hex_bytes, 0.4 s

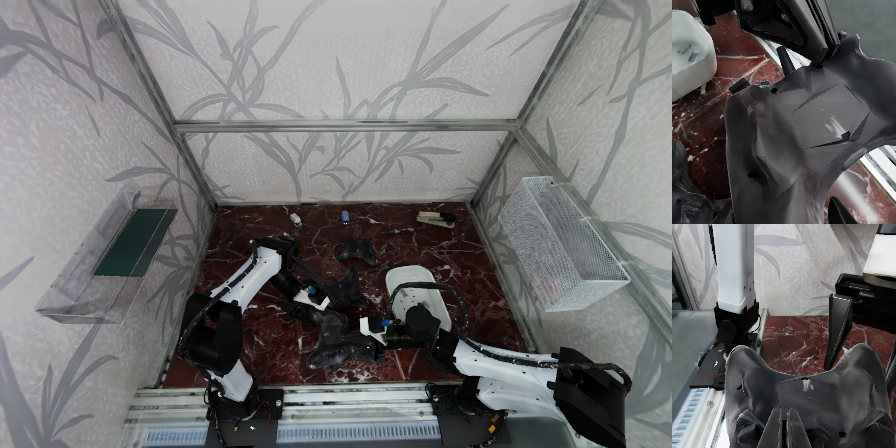R 30 716 198, -99 14 -2, -1 2 100, 2. L -45 746 270, 65 62 -44, -55 -2 -84, 52. Camera 912, 0 79 62, 100 0 0

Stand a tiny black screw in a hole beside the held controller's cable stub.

7FC8038057FB7EC8B6FFF8017FF8028007FF800DE8
